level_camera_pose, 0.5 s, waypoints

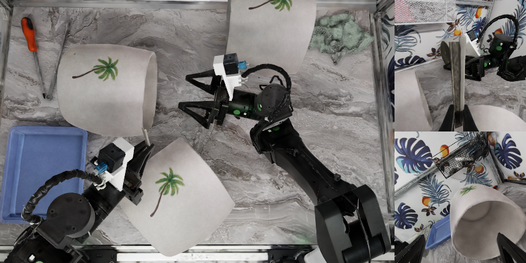R -8 669 206, -98 -3 21, 16 52 84, 88. L -85 590 72, 59 27 76, 80 -10 -59, 11. Camera 902, 2 98 17, 100 -2 0
R498667302402497521516552584088 L479648268559527576580490441011

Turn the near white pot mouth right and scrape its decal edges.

R501670291401504514510586550088 L479649267559527576580490441000
